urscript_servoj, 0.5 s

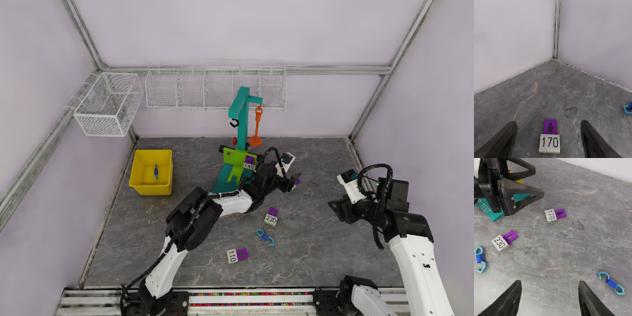R joints -11 52 52 -50 -23 -27, 258 -286 214, 65 28 -70, 40 -91 1, 58. L joints -48 126 84 31 1 -1, 427 -165 156, 64 -73 -22, -75 -66 3, 69. Camera -102 56 877, 63 -1 -77, -1 -100 1
servoj([-0.1852, 0.9086, 0.9132, -0.8783, -0.3995, -0.4638]) # right
rq_move(96) # right
servoj([-0.8348, 2.2036, 1.4577, 0.5403, 0.0196, -0.0111]) # left
rq_move(64) # left

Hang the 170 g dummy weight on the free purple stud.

servoj([-0.1038, 0.9560, 0.9157, -0.8234, -0.2659, -0.2604]) # right
rq_move(68) # right
servoj([-0.8264, 2.1165, 1.3469, 0.5224, 0.0064, -0.0155]) # left
